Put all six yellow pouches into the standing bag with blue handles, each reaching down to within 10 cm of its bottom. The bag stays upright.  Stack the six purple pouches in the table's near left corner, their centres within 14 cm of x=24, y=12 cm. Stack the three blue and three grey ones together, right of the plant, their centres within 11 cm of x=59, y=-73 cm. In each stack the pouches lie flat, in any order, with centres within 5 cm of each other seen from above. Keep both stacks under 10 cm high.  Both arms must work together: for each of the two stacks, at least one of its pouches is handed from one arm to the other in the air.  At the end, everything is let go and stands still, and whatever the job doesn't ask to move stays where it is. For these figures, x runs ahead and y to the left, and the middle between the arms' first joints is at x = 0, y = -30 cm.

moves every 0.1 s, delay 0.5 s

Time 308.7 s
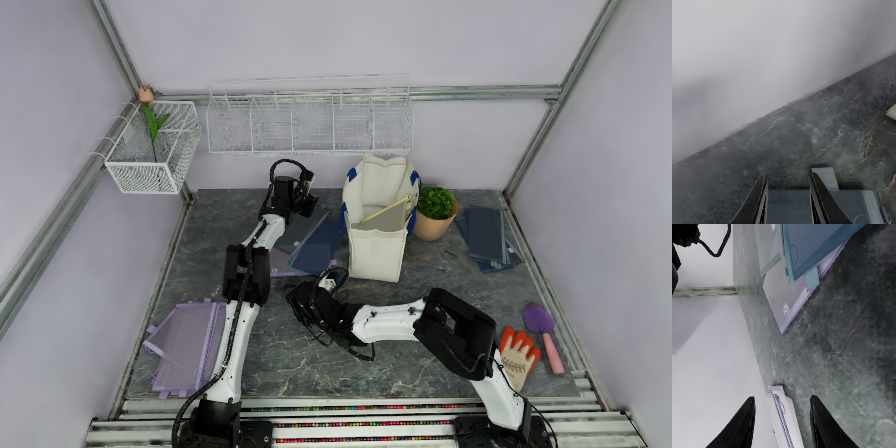C551 R466705355439547564533588466041 L479715451545549574585501447030

L501515502499500500500
L500519502
L500521502
L500514502
L501504504501500500500
L500512502
L500522499
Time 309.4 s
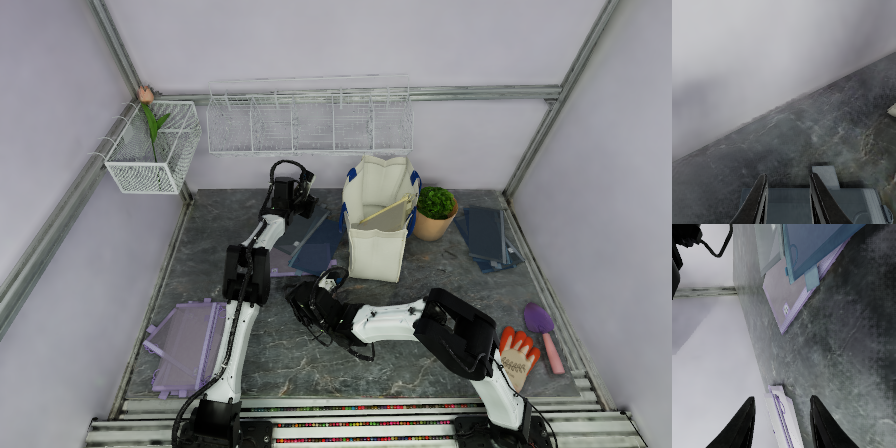C551 R466705355439547564533588466041 L479717451545550574585501448030

L499522497
L498521495
L495521487494500502500
L492521480490500504500
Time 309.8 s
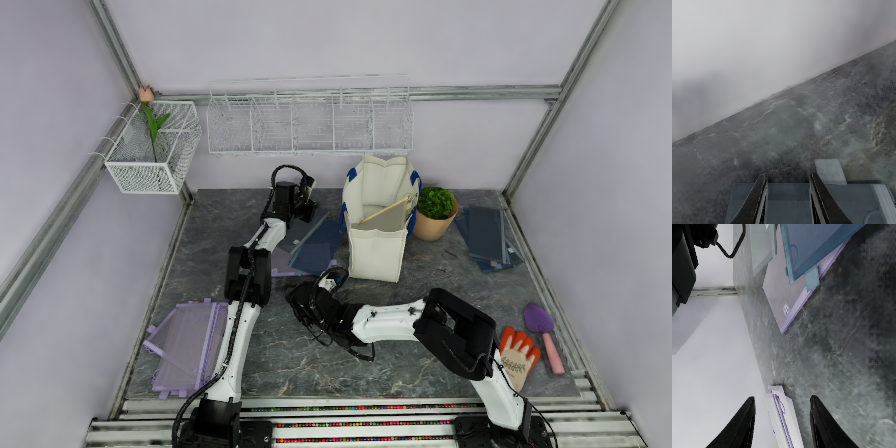C551 R466705355439547564533588466041 L479721450545551573585500448030

L486521467484500507500
L481520457481500510500
L477520450478500511500
L475519447477500512500
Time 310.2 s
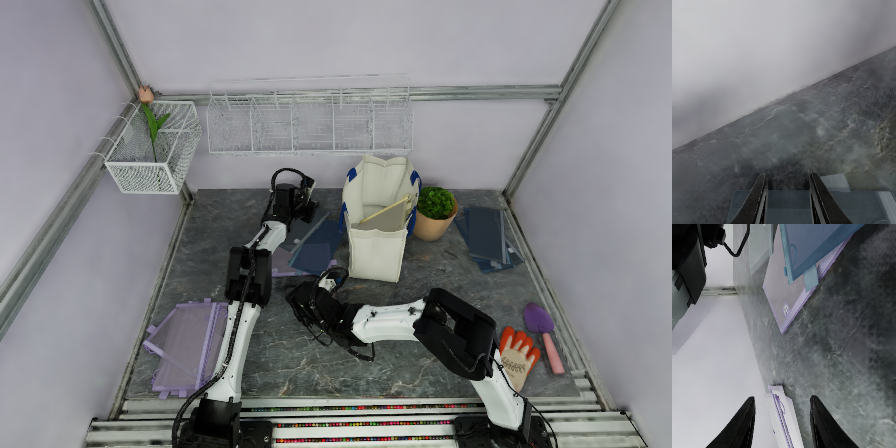C551 R466705355439547564533588466041 L479722451546546576585502448030

L472519447477500513500
L469518446477499514500
L467517445476499514500
L466517443476499514500
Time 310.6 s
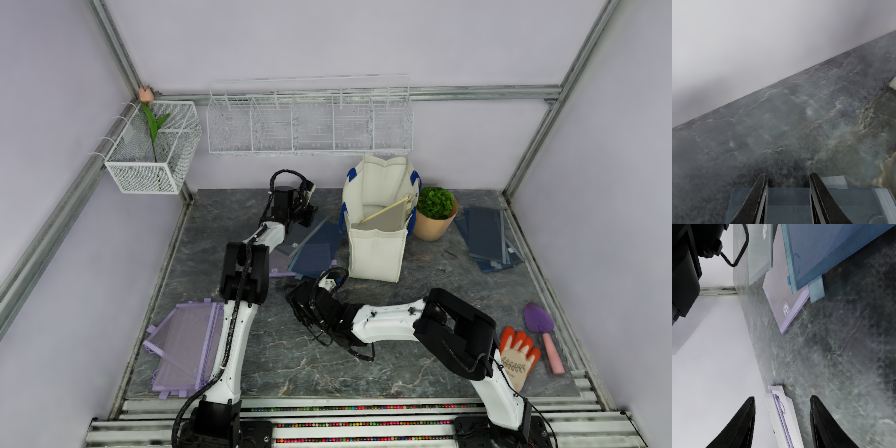C551 R466705355439547564533588466041 L478722444544553573585501447030

L465517442476499514500
L465516441476499514500
L469516447478500513500
L472516452480500512500
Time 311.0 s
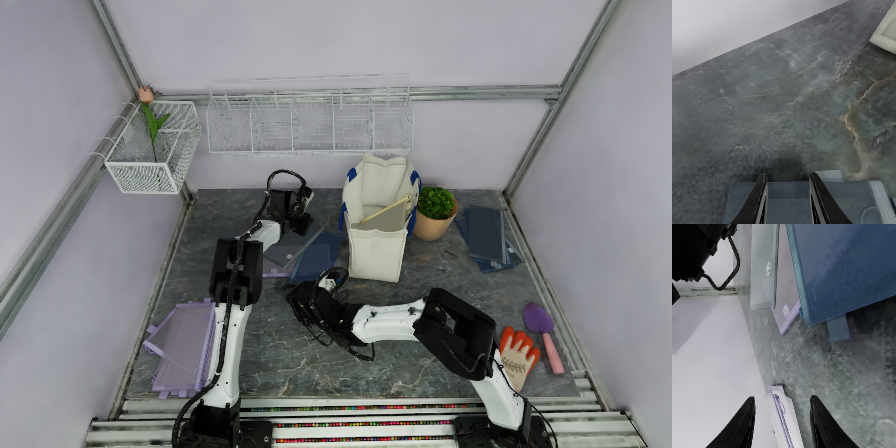C551 R466705355439547564533588466041 L474722432540567563584500446030

L477515463483500509500
L481515470486500507500
L483515475488500505500
L484514478489499505500
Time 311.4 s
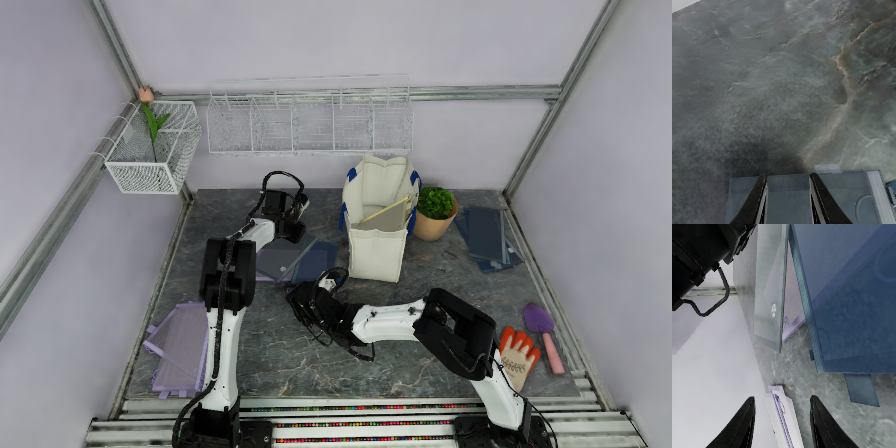C551 R466705355439547564533588466041 L468722420533579552585500447030

L484514478490499505500
L484514478490499505500
L485514480490499504500
L488514483491499504500
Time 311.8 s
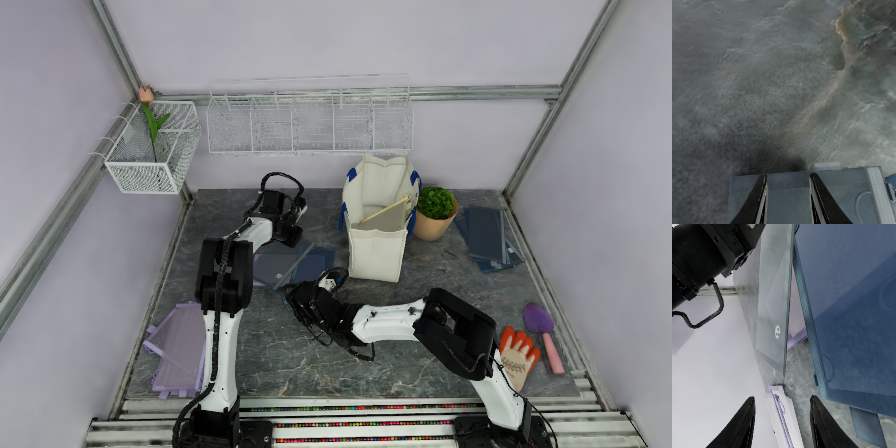C551 R466705355439547564533588466041 L466722415529583547584501447030

L491513485492499503500
L491513485492499503500
L491513485492499503500
R498501502 L497504495496500502500
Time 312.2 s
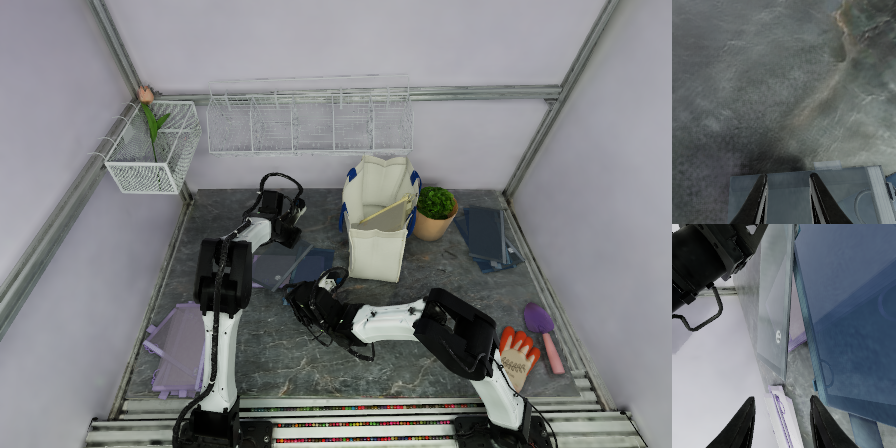C551 R466705355439547564533588466041 L464722413528584546584501447030

R497502504 L502495505500500500500
R493504508500499500500 L502480506
R492509510 L503466506
R491515512499498498500 L507467509501509500469
R492518511499497498500 L512470513503518500469
R493518512499496498500 L514477512504525499489
R494518513499496498500 L514490507502529498500
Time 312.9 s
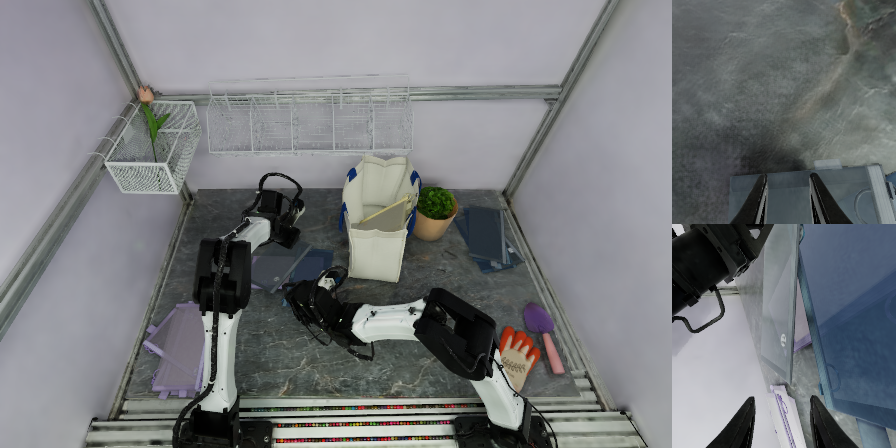C551 R465704356439546564532589467041 L463722412527586544585501447030

R494517512499496498500 L511500499499529498500
R494516510499496498500 L510500497499528497500
R496516506499496498500 L510496497500524496500
R497515505499497498500 L511493497501520495500
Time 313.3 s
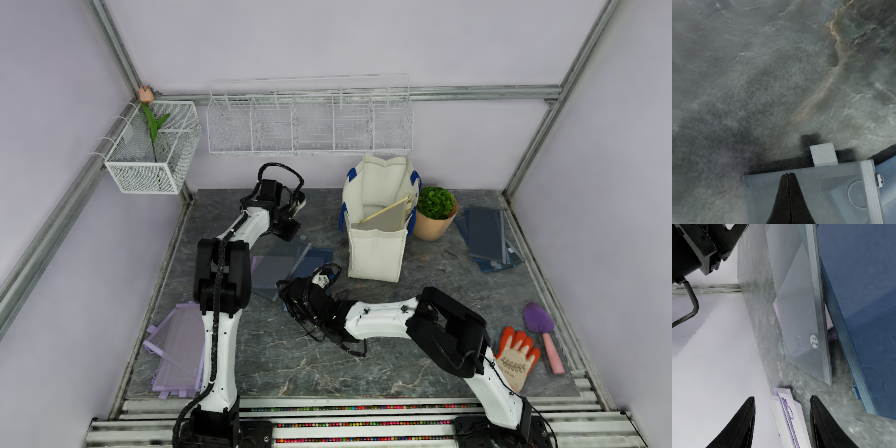C551 R461705358438546564532589467041 L464714415527587542580504441000

R499513503499497498500 L511492499502513495500
R500511503499498498500 L510493501502509495500
R501510502 L509494503502505495500
R501510502 L508493506503503495500
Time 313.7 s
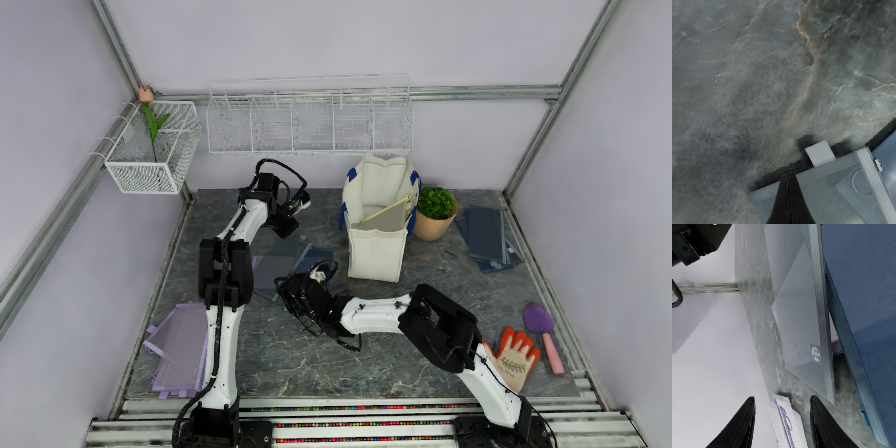C551 R459707362437546563532589468041 L464714415534588533563504423000

R502510503 L508493507503502494500
R502510503 L508492508503502494500
R502509502 L507493508503502495500
R501506501 L505495506503501497500
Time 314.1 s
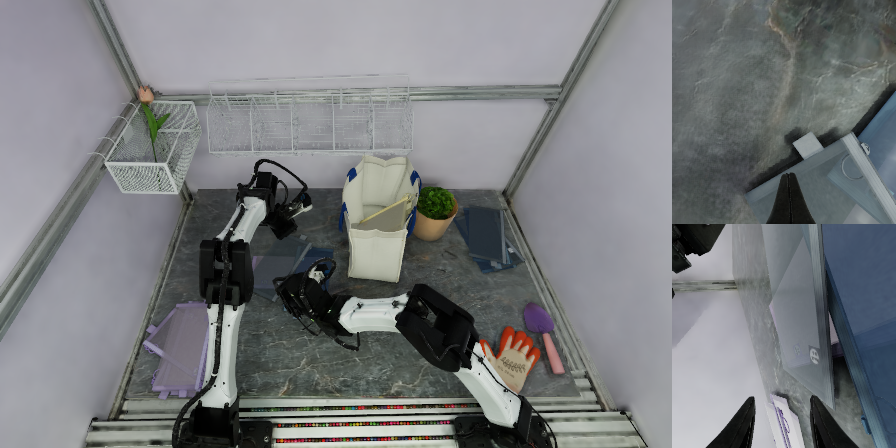C551 R458708362436546562533589468041 L465714413538589527554503416000

R500502499 L502498502
hold
hold
hold
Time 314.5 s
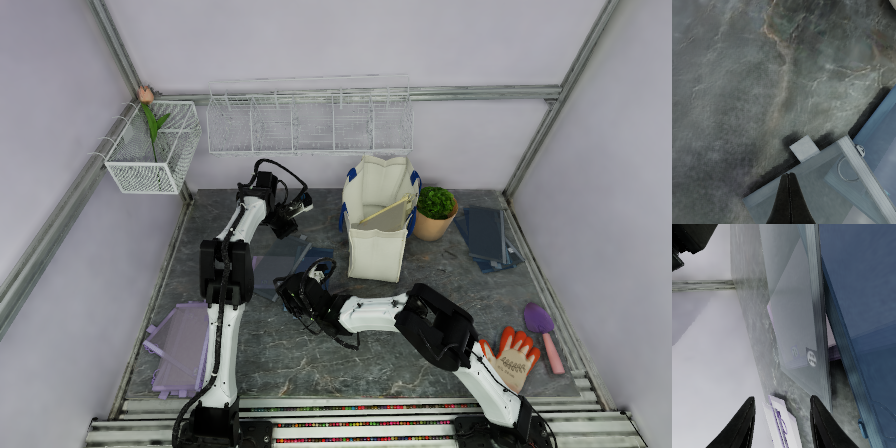C551 R458710362436547561534588468041 L466713414540587527552502415000

hold
hold
L499498500
L499497501
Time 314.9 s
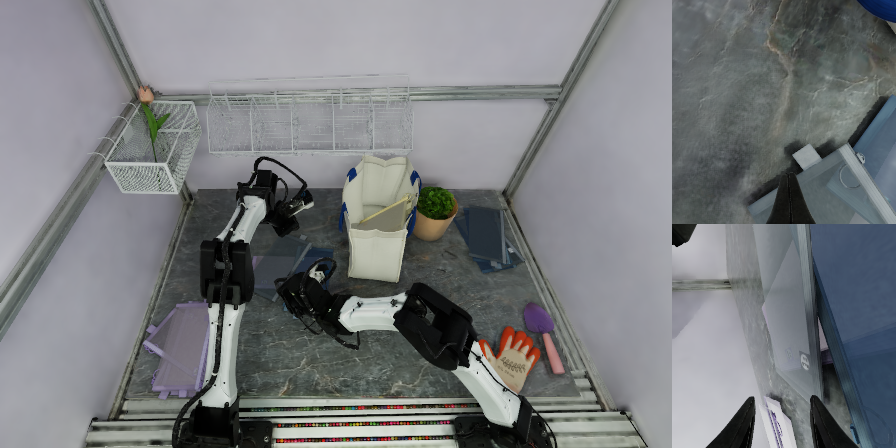C551 R459711363436548560535588468041 L467712415543586529552503414000

L499496501
L498502495498500500500
L497509490496500500500
L497511490495500500500
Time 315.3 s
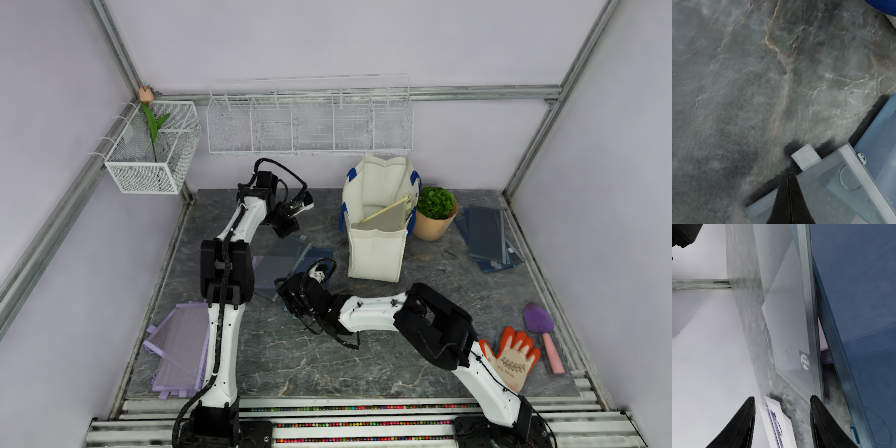C551 R458711363436548560535588468041 L467713414543586528552502414000

L499509493497500500500
hold
L501502499
hold
L501498500
L501499500
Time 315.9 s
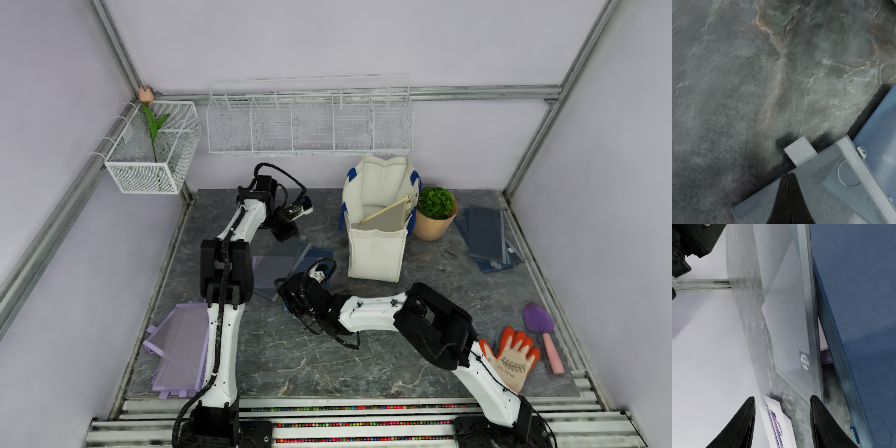C551 R458711363436548560535588468041 L466717412542587525552499415000

hold
L501500500
L501502500499500500500
L501506499
L501509499498500500500
L500512498
L500515497
L500515497
L500513497
L500509498
L500508499
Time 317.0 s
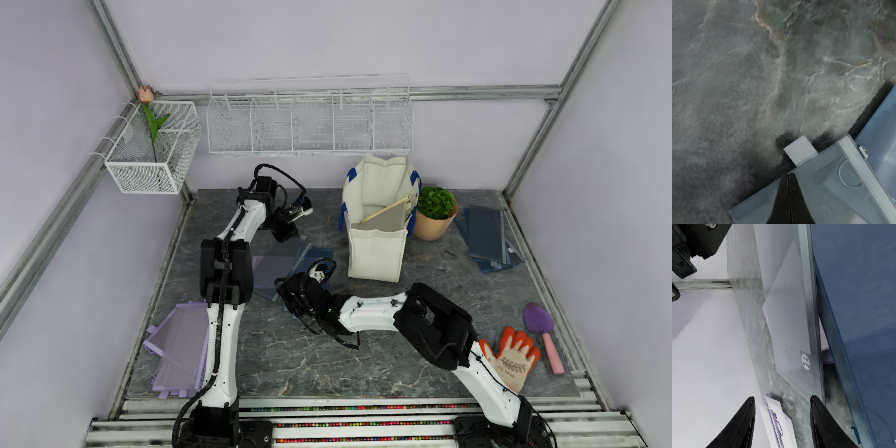C551 R458711363436548560535588468041 L466718412542587525552499415000

L500508498
L500507498
L500506499
L500505499
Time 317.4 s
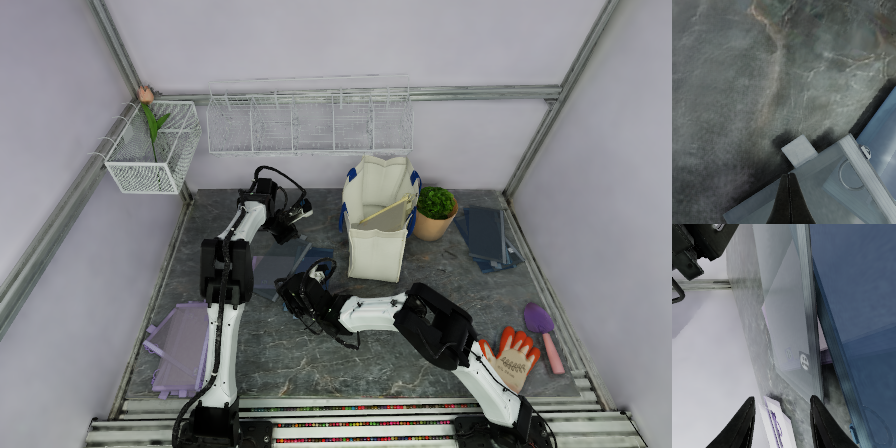C551 R459711363436548560535588468041 L466719411542587524552499415000

L500503499
hold
hold
hold
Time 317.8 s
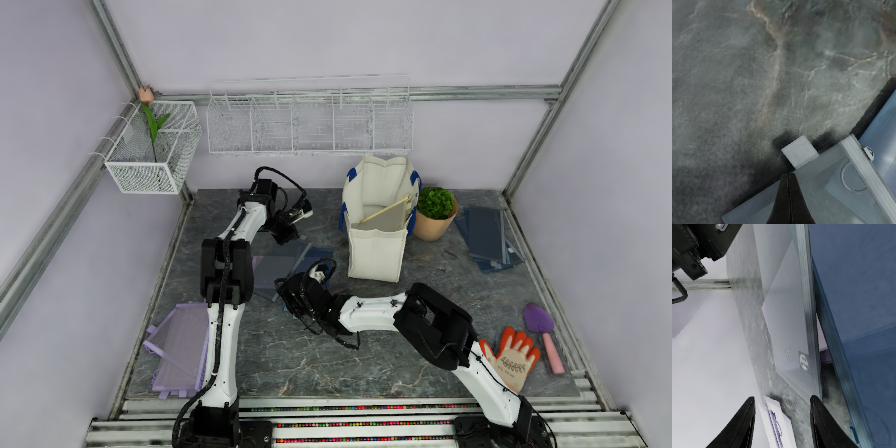C551 R459711363436548560535588468041 L466720411542587524552498415000

R498513500500498501500
R496527500500497501500
R494525500500497500500
R495523499499497499500
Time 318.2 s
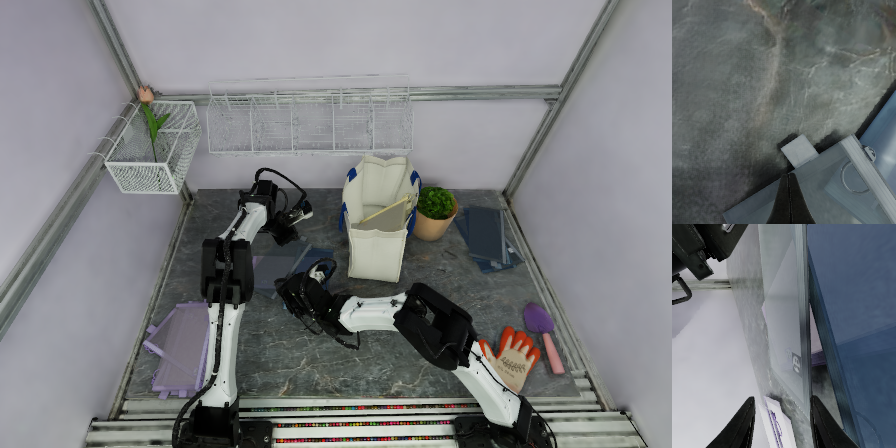C551 R459711363436548560535588468041 L466721411542588523552498415000

R494513501499497499500
R490504505
R483503511
R477505517
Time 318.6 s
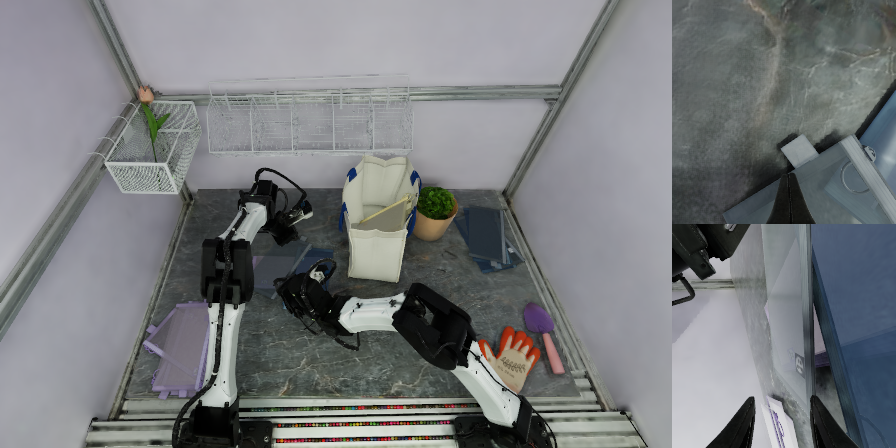C551 R458712363435546561534589469041 L466721411542588523552498415000

R475509518499497498500
R477513517498497496500
R486516509497497495495
R494516502497497495495
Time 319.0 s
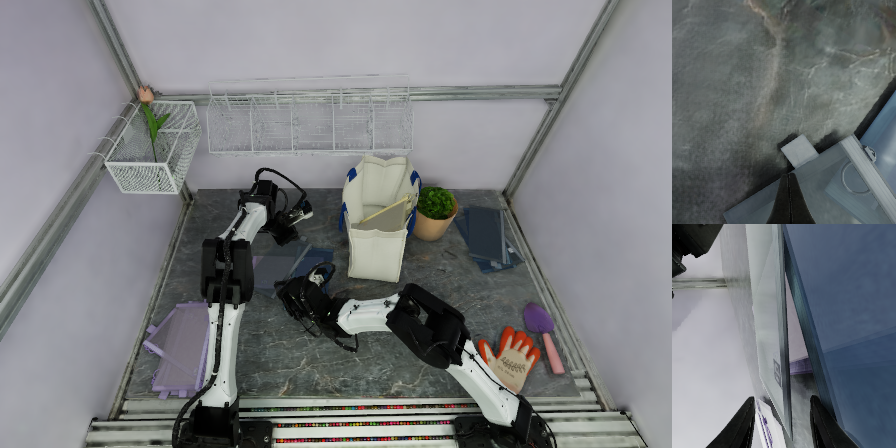C551 R457715364435546560534589469041 L466721411542587523552498415000

R499516497497498496500
R499513498498498497500
R498511498499498497500
R498511498499498497500
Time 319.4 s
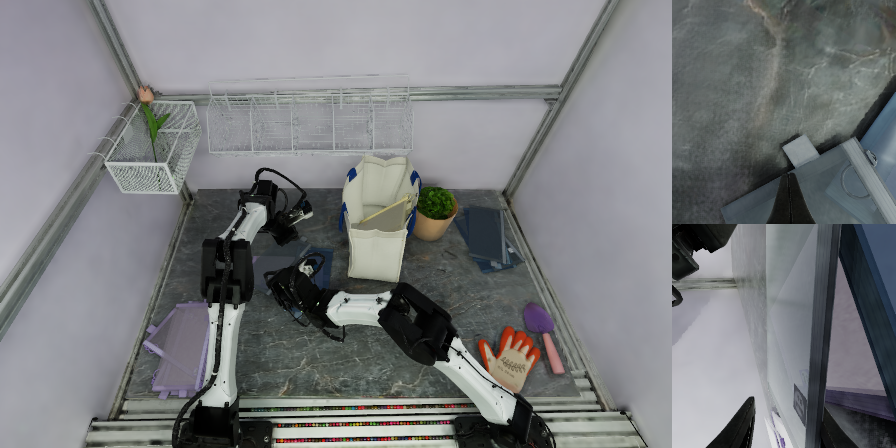C551 R449714370434543561531590470041 L466721411542587523552498415000

R498505499500498499484
R498497499502498501484
R498486500504499504478 L500493500
R498478501506499506486 L500487500
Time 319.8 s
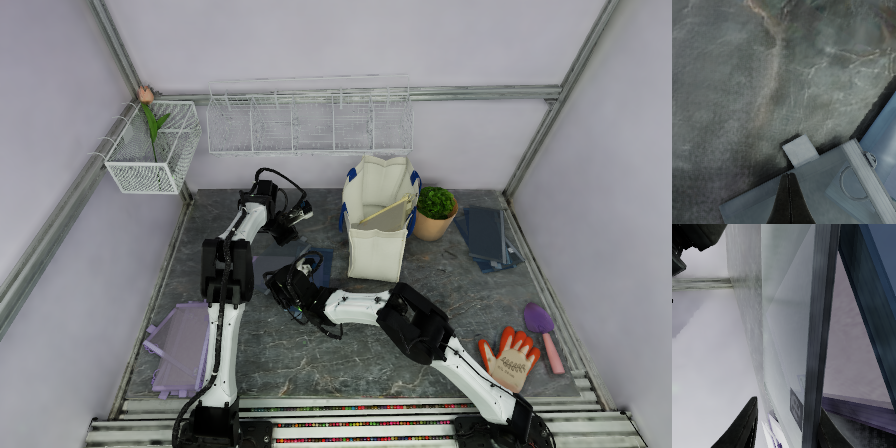C551 R449715371434545560533589469037 L466721411542587523552498415000

R498476501506499507486 L498467490
R498472501506500507491 L496455476
R500475500504500505494 L495443467
R503480498 L495434464
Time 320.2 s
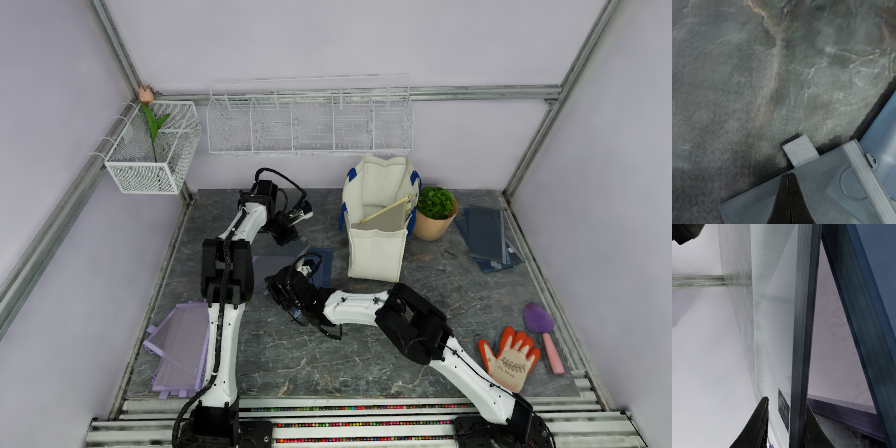C551 R449717370434547559535588469018 L466721411542587523552497415000

R503469499 L496441480504501501500
R503457499 L496456492505501501500
R503458499 L497474499505500501500
R502460500501501503497 L498484500503500501500
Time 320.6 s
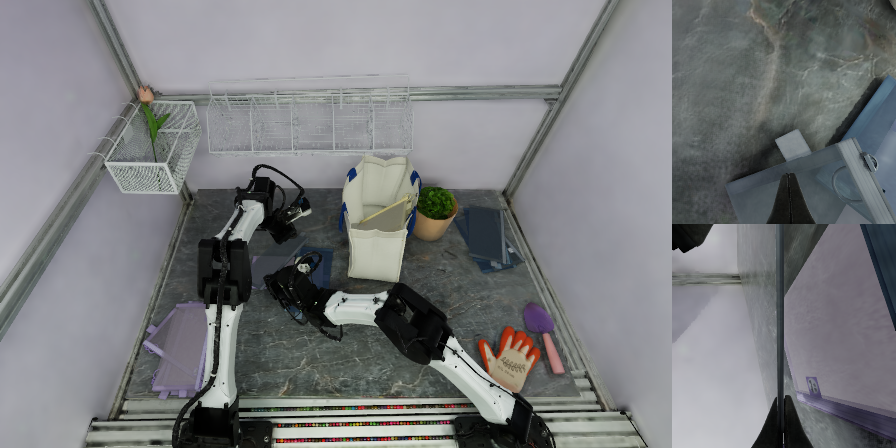C551 R447714371431540561531592474004 L465716408543588522552495415000

R500465501502501504498 L499484501504500501500
R500471501502501504498 L499483502504500501500
R500471501502501504498 L499483503504500501500
R500470502502501505498 L499484503504500501500
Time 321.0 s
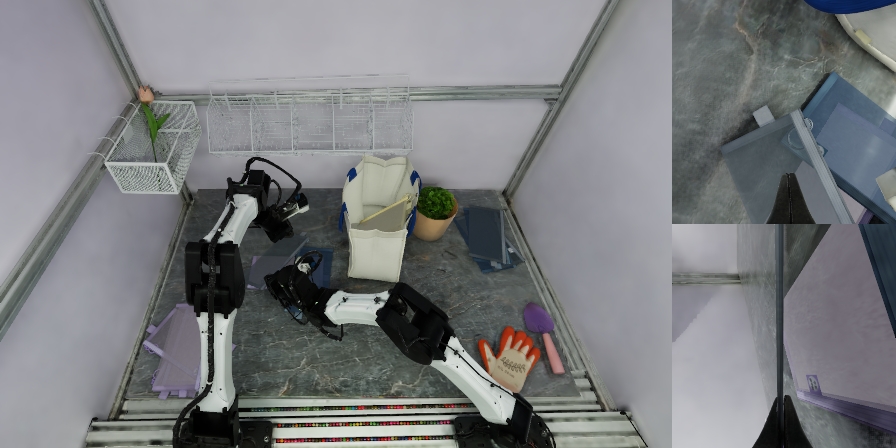C551 R448712371432541560532591474003 L465704401543588520552494415000

R500471502502501505498 L500487503504500500500
R500478502502501504498 L500490503503500500500
R500490500 L500495503
L500500502
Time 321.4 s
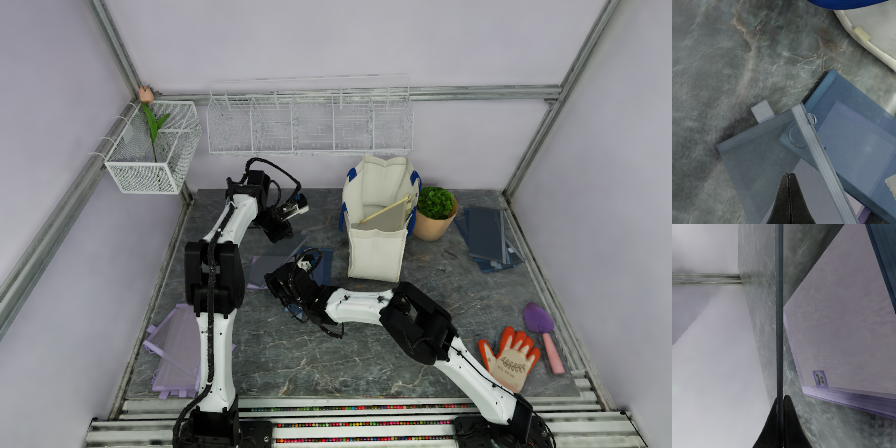C551 R448710371432542560533591473003 L464704401543588520552494415000

R501507500 L500502502
R501507501 L500502502
R501507501 L500502502
R500506500 L500502502
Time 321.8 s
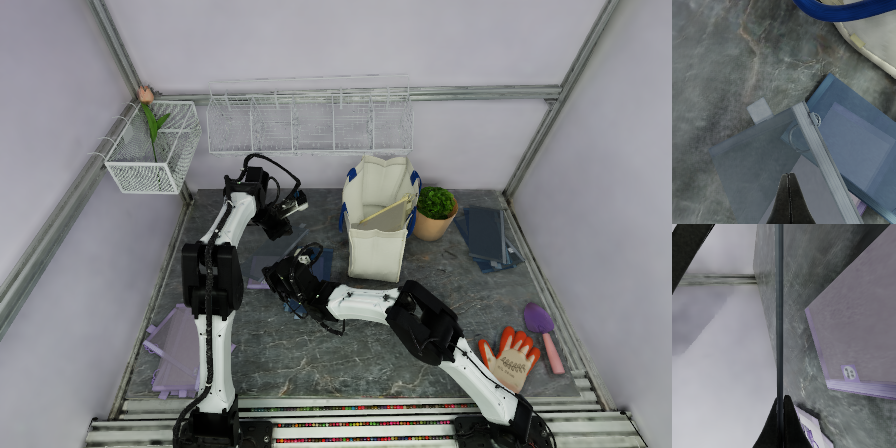C551 R448702371431538561529592475003 L464700401542588523552497415000

R500506500 L500503501
R500506500 L500504500
R500506500 L500504500
R500506499 L500504500
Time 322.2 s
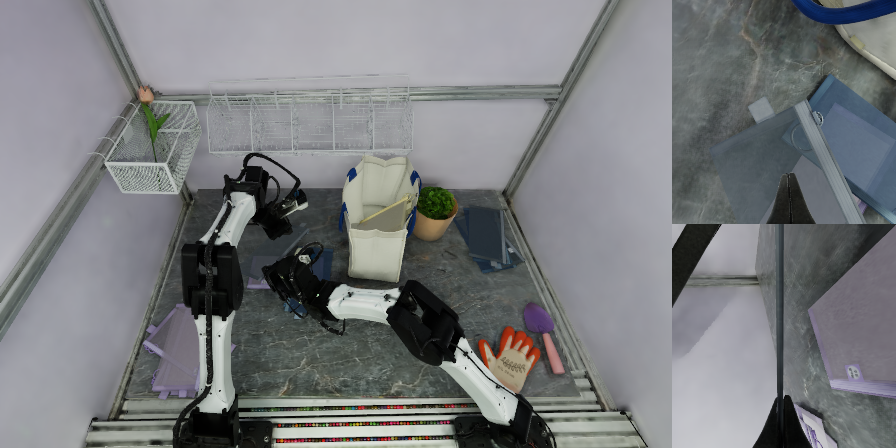C551 R448701371431538562528593475003 L464699401542588523552497415000

R500506499 L500504500
R500506500 L500504500
R500506500 L500504500
R500506500 L500504500
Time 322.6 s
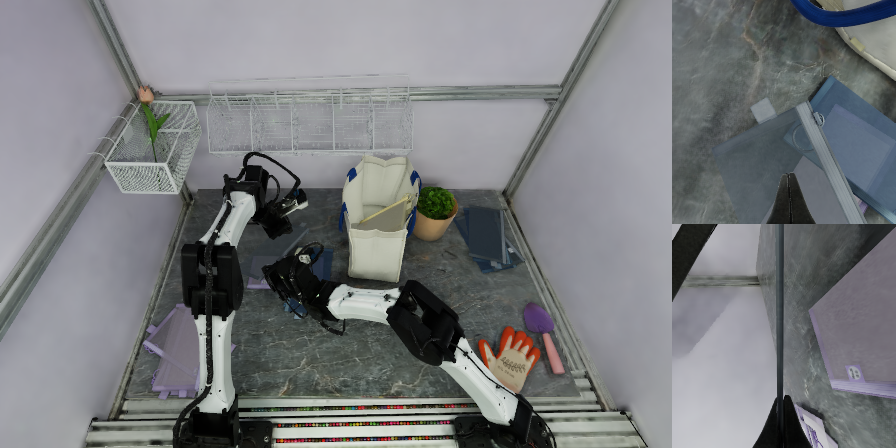C551 R448701371431537562528593475003 L464699401542588523552498415000

R500505500 L500504500
R500505500 L500504500
R500505500 L500504500
R500503499 L500504499
L500503499
L500502499
L500502499
R511495503499498489498 L500502499
R521490506498496479498 L500502499
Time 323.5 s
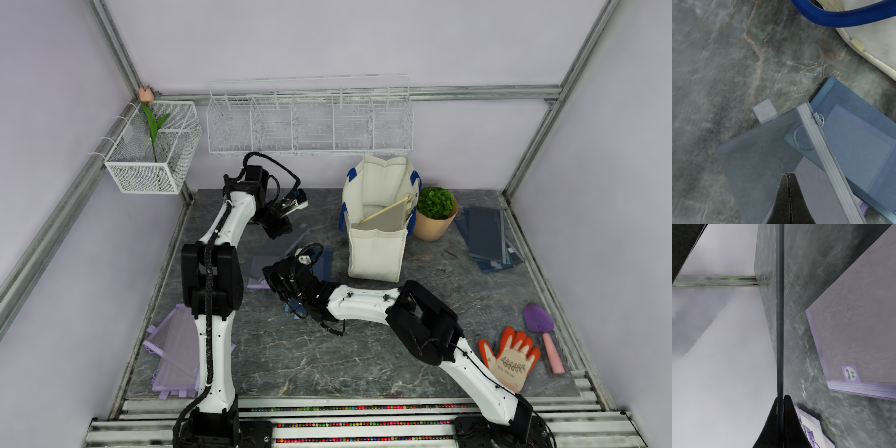C551 R448703371431538562529592475003 L464699401542588524552498415000

R531483505498494469498
R536467505499493466498
R539457498500492465498
R541454490501492464498
R545458485503492462498
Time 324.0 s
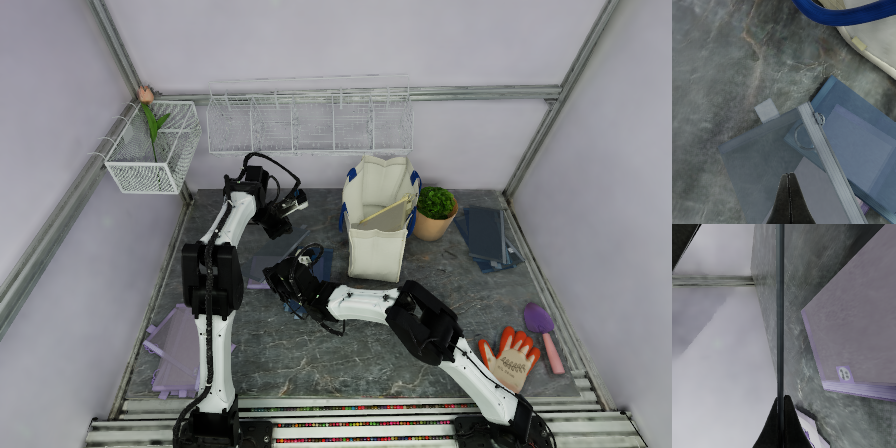C551 R449705371433542561533591474003 L464700401542588523552498415000

R548463480503492460498
R549460476505492459498
R549454474507492459498
R549442471510491460498
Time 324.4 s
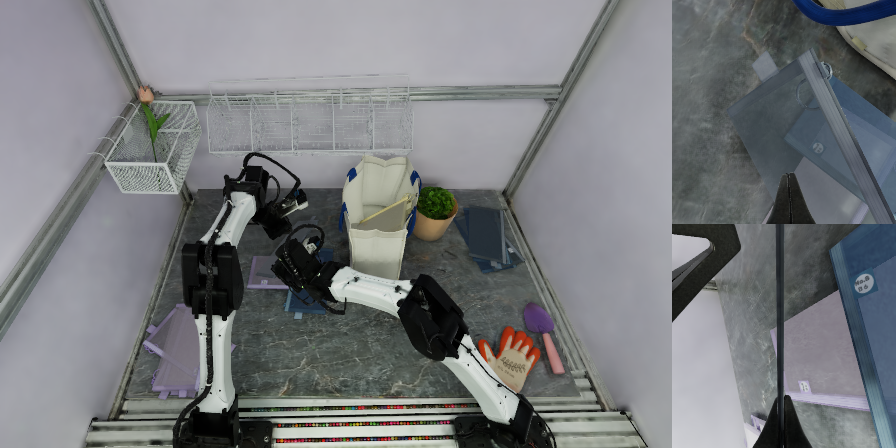C551 R458703375447563557561575473003 L464700401542588523552498415000

R551435469512491460498
R551425469513491466498
R552417469514491472498
R553412471513492481498
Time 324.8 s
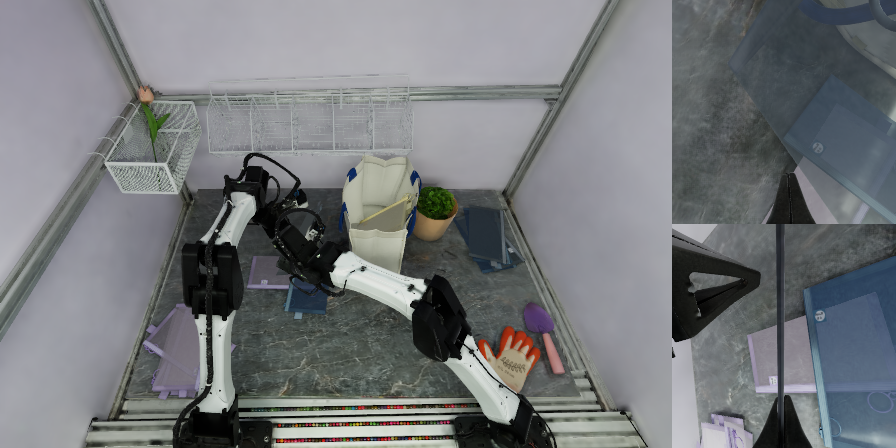C551 R469694372468576557584551480003 L464700401542588523552497415000

R554403473513493489498
R556401476513494498498
R558408476511494502498
R563421479508495506498
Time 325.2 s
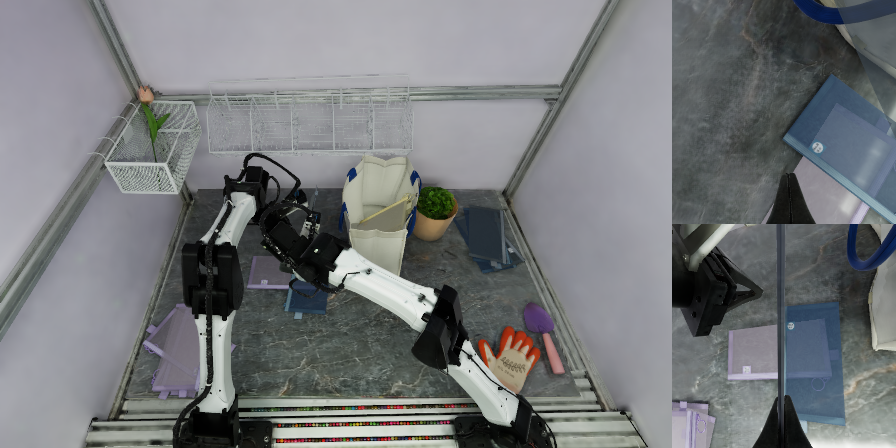C551 R477678365486576563597523493003 L464700401542588523552497415000

R564427485507496511498
R570442492505498514498
R574450498504499518498
R576466501502499519498
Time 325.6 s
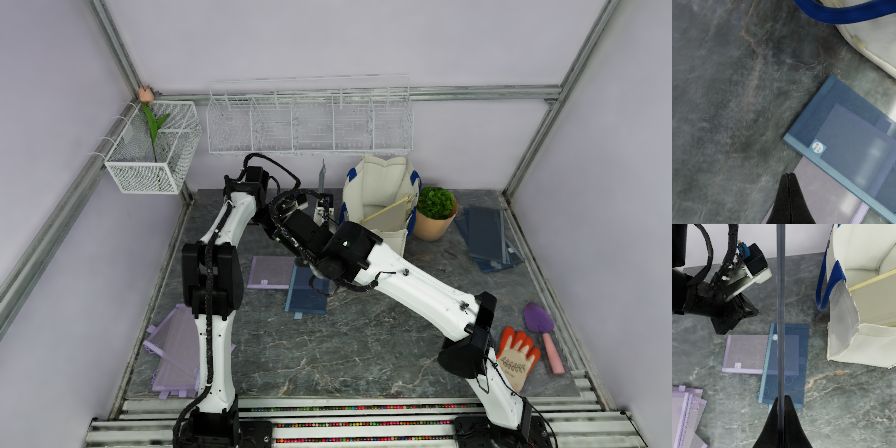C551 R490653358487570571599515503003 L464700401542588523552497415000

R573475504501499521498
R569490506500500520498
R564499508499500520498
R559509509498500520498
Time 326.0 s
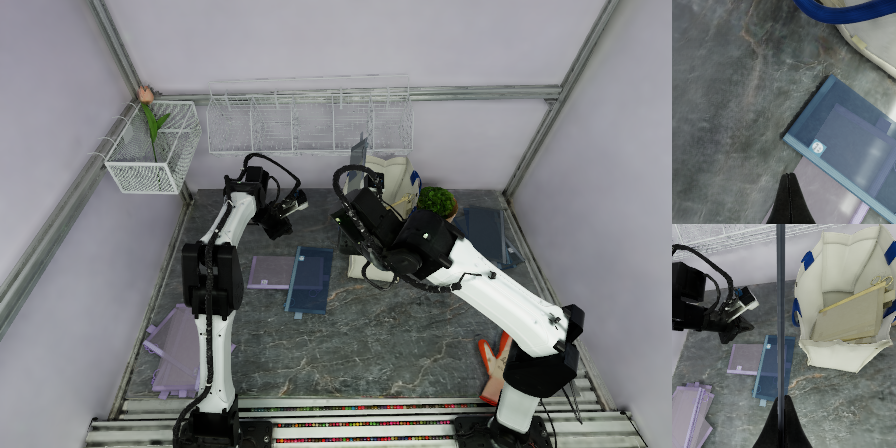C551 R511634354480564574597524505003 L464700401542588523552497415000

R556513510499500521498
R551517510500500521498
R547519511502500522498
R543520514503500522498
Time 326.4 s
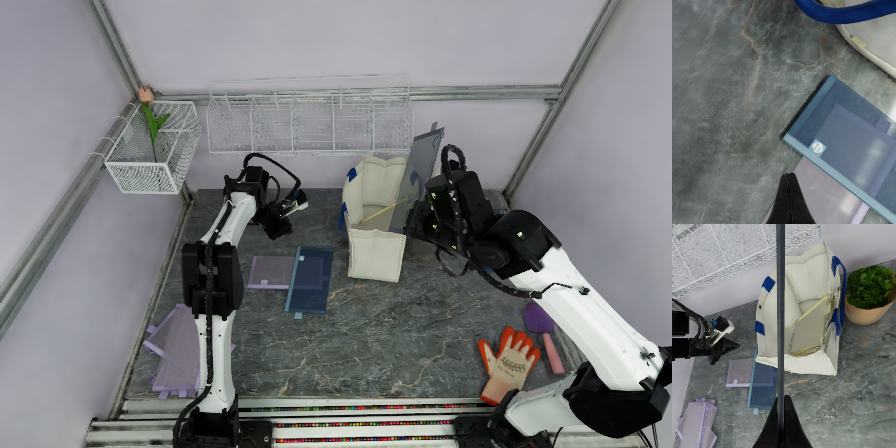C551 R540631359477561576591540495003 L464700401542588523552497415000

R540521517505500522498
R537523520506499522498
R534526524507499522498
R532532528506499522498
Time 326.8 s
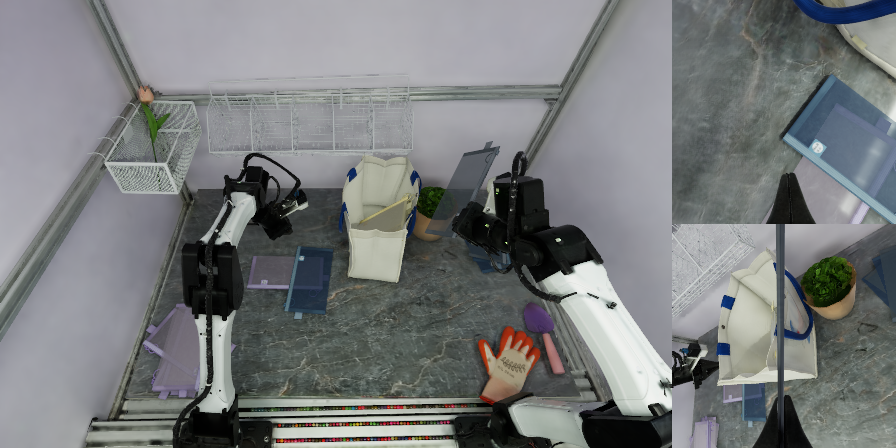C551 R565643365477563574581554480003 L464700401542588523552497415000

R530536530506499522498
R527537531507499522498 L505505501498501498500
R526537533508499522498 L511510502497502497500
R522538536508499522498 L520519504494504494500
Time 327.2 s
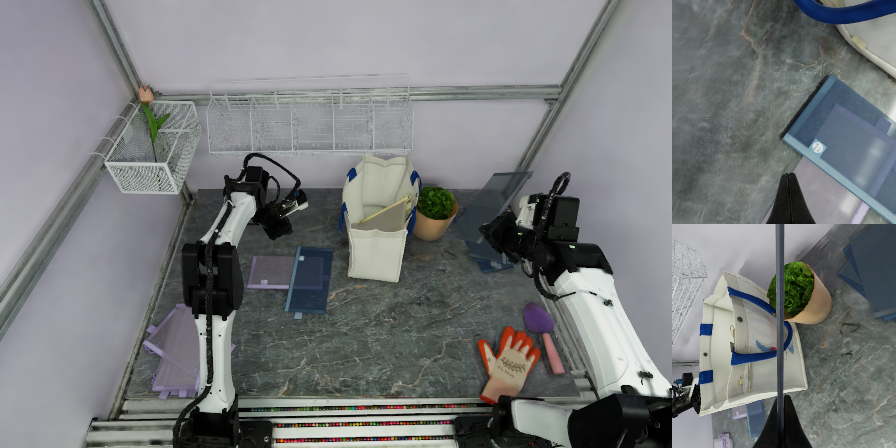C551 R585657370473560575566568469003 L464700401542588523552497415000

R520538538509499522498 L528523504492505491500
R514533537510499521498 L531521503492506490500
R510528535510498519498 L534518499492506489500
R504514529511497515498 L530510496494505490500
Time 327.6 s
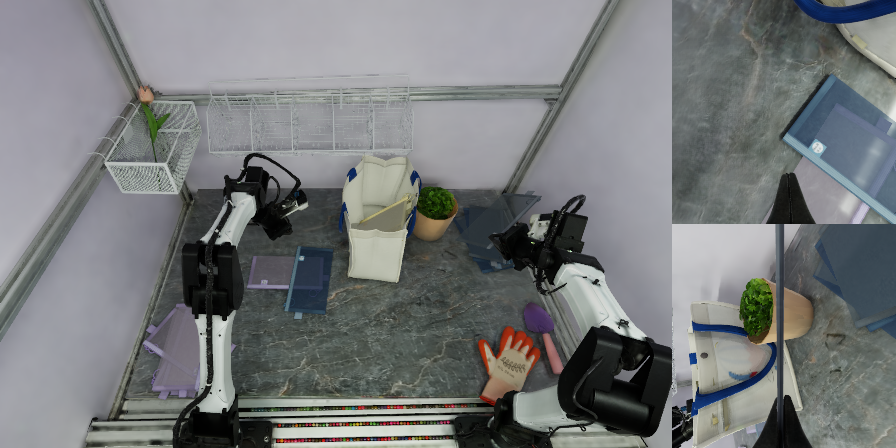C551 R599677379466556576548579462003 L464701401542588522552497415000

R501504525511497512498 L526504496495504492500
R500487519511497507498 L518498497497503494500
R499478514510497504498 L514494499499502495500
R498478509507497502498 L511493497499501496500
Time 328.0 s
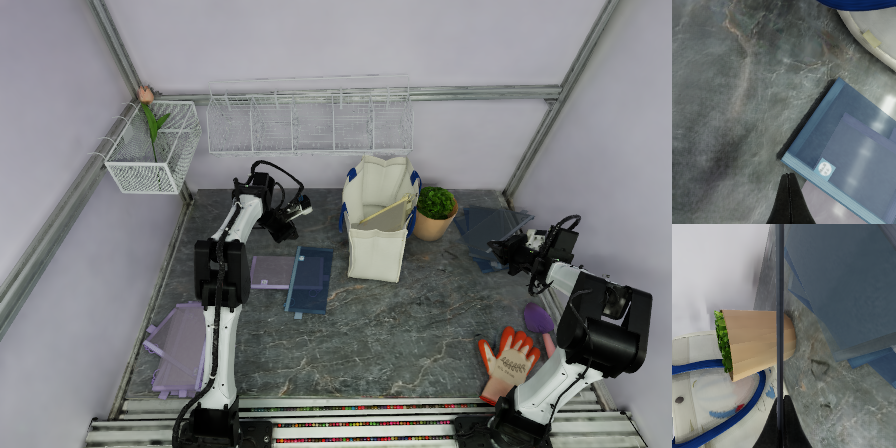C551 R608698389459549577527587460003 L468711404548587515550488414000

R498481506505497502498 L509494497499501497500
R498484505504497501498 L509494497
R497485504504497501498 L509494497
R498488503504497501498 L508494498
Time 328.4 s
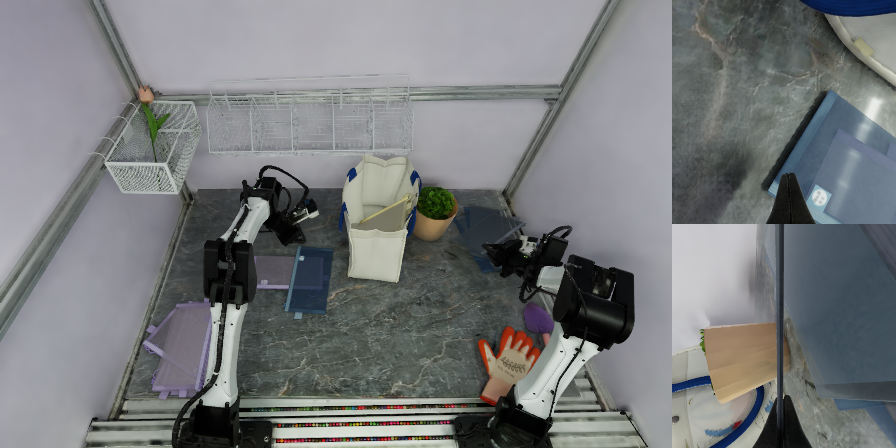C551 R609706395455541579517591463003 L473715404553585510546481413000

R498491501502498501498 L506495498
R499494500 L503495500
R500495500 L500497501
R500497500 L499497501
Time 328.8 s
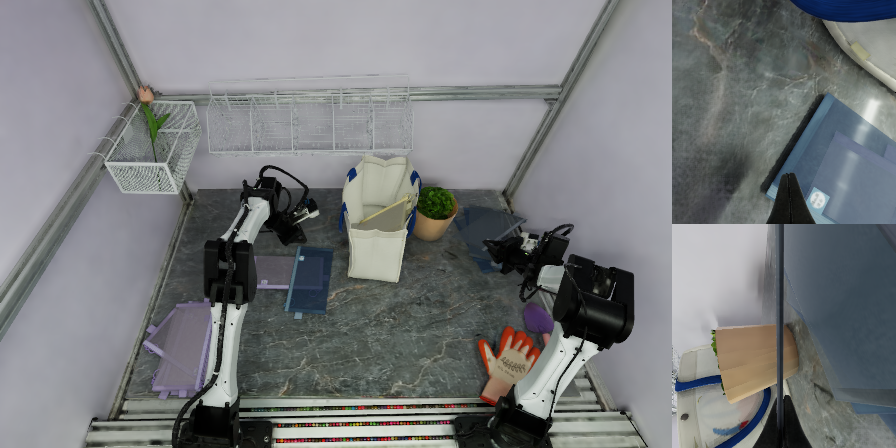C551 R609704396454538580516592466003 L474715403554584509545480413000

R501498500 L499498501
R501498500
R501498500
hold
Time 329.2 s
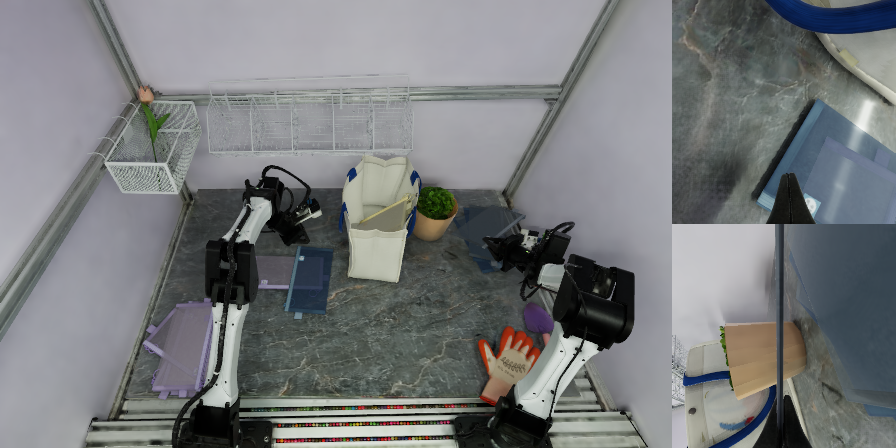C551 R608702397452536580516593468003 L476714403555583508544479413000

hold
R500498500
R500498500
R500498500
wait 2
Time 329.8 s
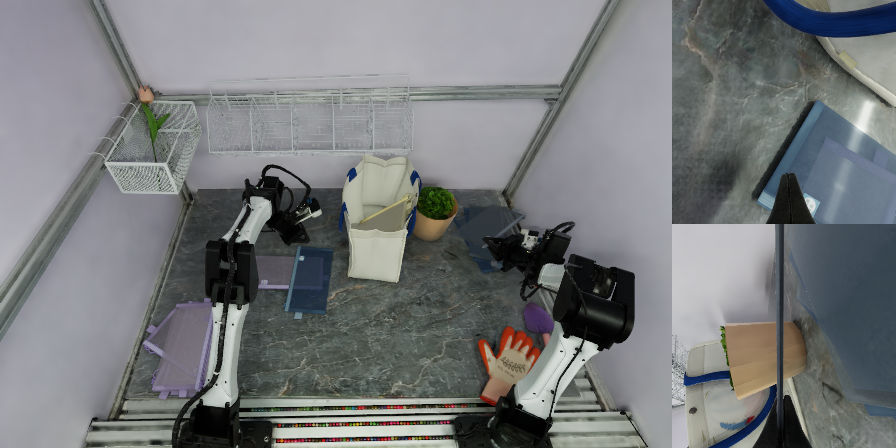C551 R608702397452536580516593468003 L476713403555583508544479413000

hold
hold
R503514504 L497509497498500501500
R506527508 L494518494495499501500
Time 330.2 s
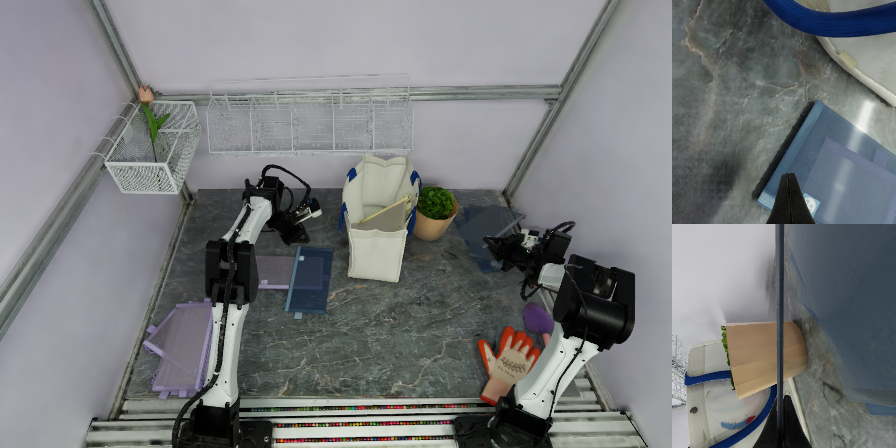C551 R608702397452536580516593468003 L476713403555583508544479413000

R506529507 L495520494495499501500
R505531504 L496521495495499501500
R502524500498500500540 L496519498496499501500
R501516501498500499540 L496518499497499501500
R500518500493500496526 L496517499497499501500
R500521500487500492500 L496516499497499501500
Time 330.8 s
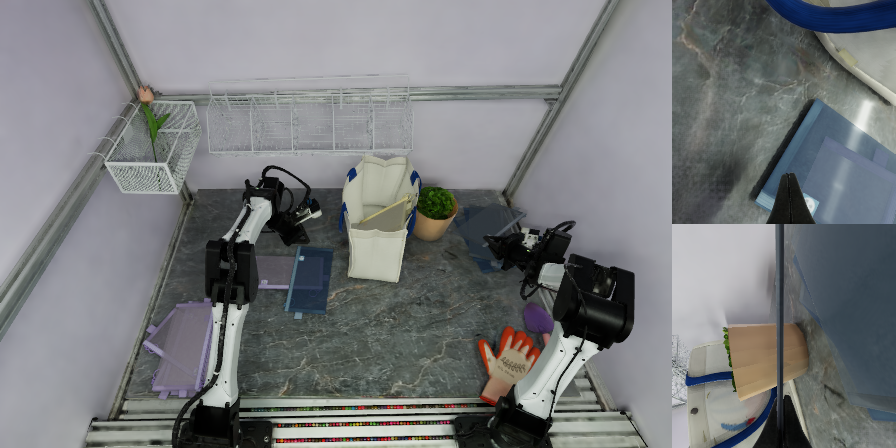C551 R609702398452535581517594469003 L476714402555583507544478413000

R499524499481500489500 L496516499497500501500
R498525497477499488500 L496516498497500501500
R501523483477499489500 L496515499497500501500
R506522470479499490500 L497508500
